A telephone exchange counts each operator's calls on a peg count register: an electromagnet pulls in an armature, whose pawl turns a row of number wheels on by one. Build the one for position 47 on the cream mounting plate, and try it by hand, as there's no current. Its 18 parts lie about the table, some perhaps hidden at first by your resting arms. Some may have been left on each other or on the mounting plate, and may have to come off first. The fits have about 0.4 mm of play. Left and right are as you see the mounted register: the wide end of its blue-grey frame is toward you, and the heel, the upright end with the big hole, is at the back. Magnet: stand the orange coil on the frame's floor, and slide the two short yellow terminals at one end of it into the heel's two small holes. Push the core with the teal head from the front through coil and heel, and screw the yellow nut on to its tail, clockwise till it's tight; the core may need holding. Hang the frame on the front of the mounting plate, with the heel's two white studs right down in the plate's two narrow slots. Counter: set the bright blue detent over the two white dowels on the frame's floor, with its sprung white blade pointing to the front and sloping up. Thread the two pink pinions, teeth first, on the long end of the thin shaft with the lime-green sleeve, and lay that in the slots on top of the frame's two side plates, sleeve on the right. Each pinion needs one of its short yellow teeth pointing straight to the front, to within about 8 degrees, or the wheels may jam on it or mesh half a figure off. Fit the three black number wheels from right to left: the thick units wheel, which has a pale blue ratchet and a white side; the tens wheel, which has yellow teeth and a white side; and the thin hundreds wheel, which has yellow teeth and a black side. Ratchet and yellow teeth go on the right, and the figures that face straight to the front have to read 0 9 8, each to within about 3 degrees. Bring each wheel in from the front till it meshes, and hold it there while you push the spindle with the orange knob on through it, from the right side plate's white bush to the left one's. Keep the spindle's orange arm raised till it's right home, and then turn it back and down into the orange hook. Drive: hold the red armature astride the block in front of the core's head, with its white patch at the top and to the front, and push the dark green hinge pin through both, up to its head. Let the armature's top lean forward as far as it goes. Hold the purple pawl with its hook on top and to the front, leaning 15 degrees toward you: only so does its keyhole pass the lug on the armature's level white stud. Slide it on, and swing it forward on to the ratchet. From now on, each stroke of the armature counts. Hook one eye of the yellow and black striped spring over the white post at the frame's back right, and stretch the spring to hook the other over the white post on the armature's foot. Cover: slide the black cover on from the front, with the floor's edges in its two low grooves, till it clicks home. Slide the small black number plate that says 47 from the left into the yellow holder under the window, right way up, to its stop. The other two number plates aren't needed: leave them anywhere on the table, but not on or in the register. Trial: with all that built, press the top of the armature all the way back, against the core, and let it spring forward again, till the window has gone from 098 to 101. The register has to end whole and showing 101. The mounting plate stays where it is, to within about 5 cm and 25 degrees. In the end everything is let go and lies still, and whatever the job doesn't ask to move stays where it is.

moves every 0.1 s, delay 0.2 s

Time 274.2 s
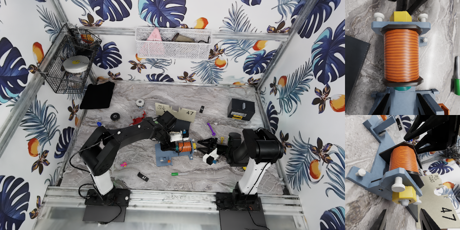C555 R540722353407522530495412548043 L508718349544590498512492401033

R500498501
hold
hold
hold
hold
